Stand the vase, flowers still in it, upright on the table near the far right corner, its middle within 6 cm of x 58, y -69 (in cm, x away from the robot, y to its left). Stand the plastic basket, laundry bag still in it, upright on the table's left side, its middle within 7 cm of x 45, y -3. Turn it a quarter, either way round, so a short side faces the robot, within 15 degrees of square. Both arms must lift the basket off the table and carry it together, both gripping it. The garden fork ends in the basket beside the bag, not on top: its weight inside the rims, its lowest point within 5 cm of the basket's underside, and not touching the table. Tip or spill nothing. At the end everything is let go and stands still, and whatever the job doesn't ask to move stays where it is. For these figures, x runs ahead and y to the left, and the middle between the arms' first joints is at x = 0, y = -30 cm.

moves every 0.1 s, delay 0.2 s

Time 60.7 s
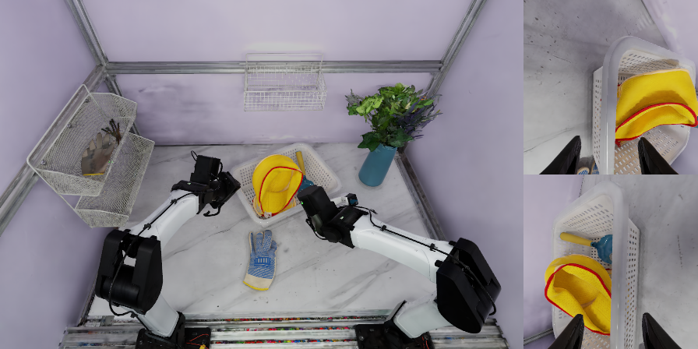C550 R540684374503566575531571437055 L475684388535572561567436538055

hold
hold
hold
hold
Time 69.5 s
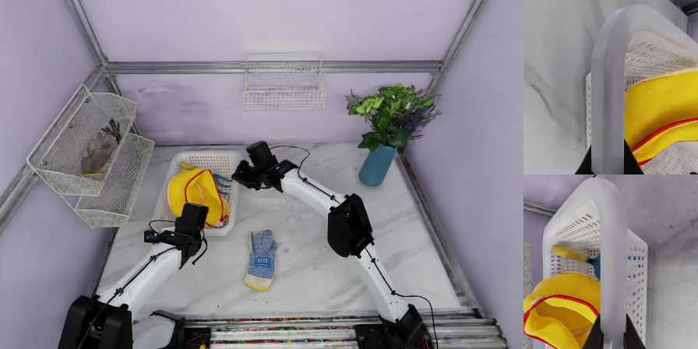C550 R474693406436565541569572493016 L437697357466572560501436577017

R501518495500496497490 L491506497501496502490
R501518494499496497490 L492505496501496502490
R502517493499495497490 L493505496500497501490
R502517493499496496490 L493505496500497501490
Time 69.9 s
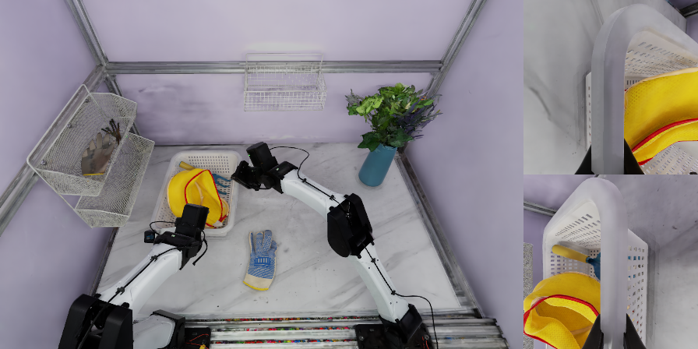C550 R473693407435564541568573494016 L437697357464571561501435576017

R502517493499496496490 L493505496500496501490
R502516493499496496490 L494505496500497501490
R503516493498496496490 L495504496500497500490
R504515493498496495490 L496504496
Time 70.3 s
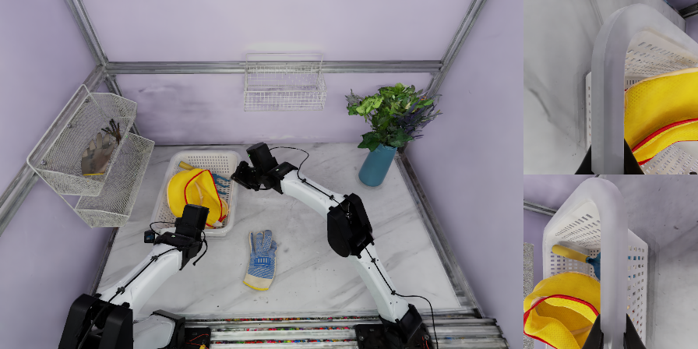C550 R473693407434563541567574495016 L436697357464570561502435576017

R504514493498497495490 L496503496
R505514494498497495490 L497503496
R504512495499497495490 L497503496
R504510495499497495490 L497503497499497499490
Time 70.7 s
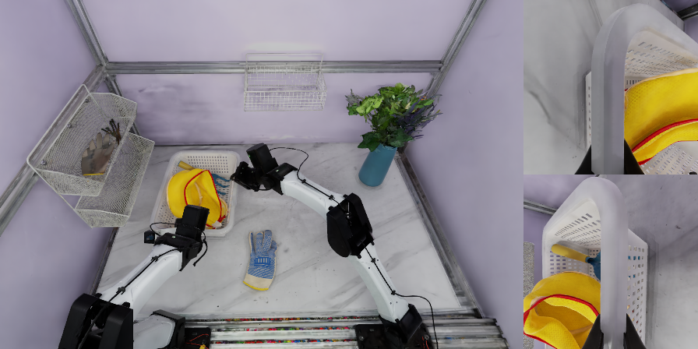C550 R473694406434563541567574495016 L436697357463570561502435576017

R503509496500498496490 L497503497499497498490
R503508496500498496490 L497502497499497498490
R502507497500498496490 L497502497499497498490
R502506497500498497490 L497502497500497499490
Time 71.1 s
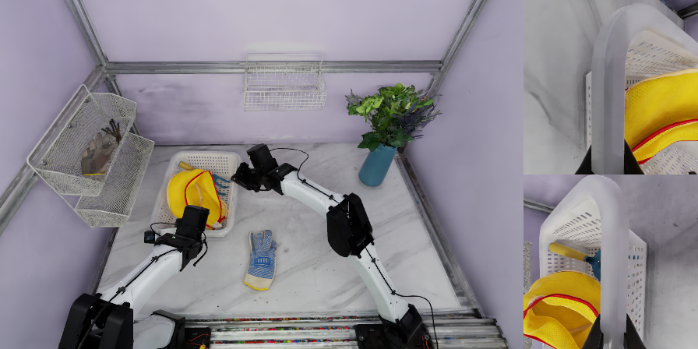C550 R473695406434564540568573495016 L436698357463570561503435576017

R501505498500498497490 L496502497500497499490
R501504498 L496502497500497499490
R501504498 L496502497500497499490
R501504498 L496501497500496499490
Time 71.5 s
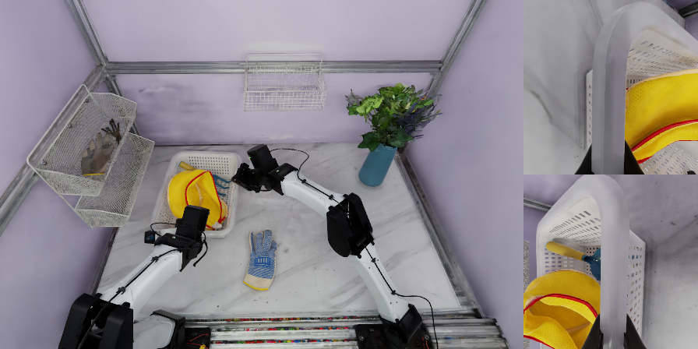C550 R473696406434564539568573495016 L436698357463570561503435576017

R501504498 L496501497500496499490
R501504498 L496501497500496499490
R501504498 L496501497500496499490
R501504498 L496501497500497499490
R500504498 L496501497500497499490
R500504498 L496501497500497499490
R501504498500498498540 L496501497500497499540
R501504498500498498540 L496501497500497499540
R500502500499501500534 L497501497499497500535
R492485509501506508506 L501496502500501501506
R492484510500508509500 L503493505
R492483511500508510500 L503493506502502501500
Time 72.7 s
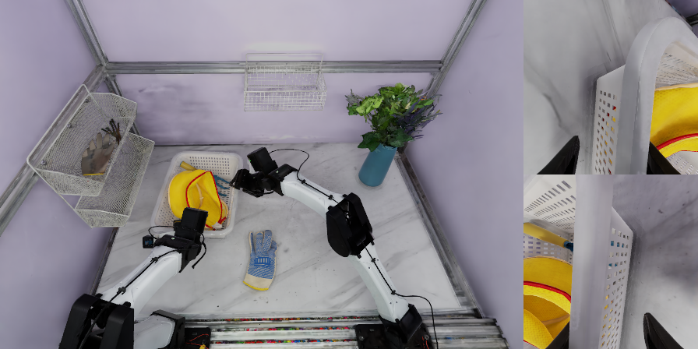C550 R476701402438571534576565501058 L435700355462572558498436577058

R493483511500508510500 L503493506502502501500
R493483511500507509500 L501493505
R496483507500506508500 L503491502
R501483502500505506500 L504490498
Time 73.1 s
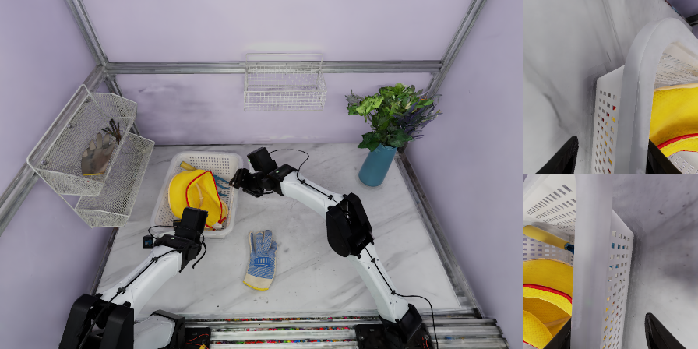C550 R475701403438570535575567500060 L435699355462572558498436577060

R509478496500503504500 L507484490
R517471490500503503500 L510478482
R523449487501504504500 L512469476500502500500
R529437486502506504500 L512465472499503500500
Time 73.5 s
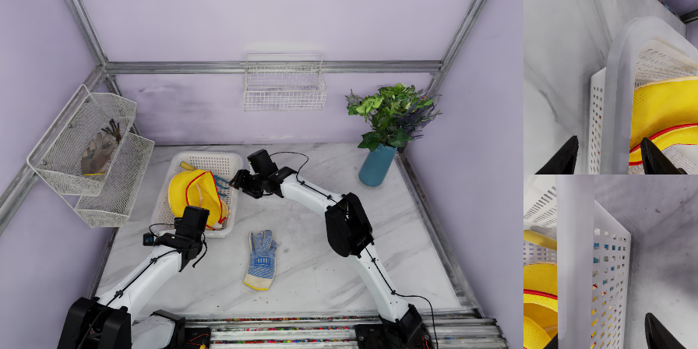C550 R476703403437569535573568496060 L436696355462570560500435576060

R529430489503510505500 L509465471497505500500
R527432489503513504500 L506467471496507501500
R520445491501512503500 L502477475495506502500
R516459492500511502500 L502486479495506502500
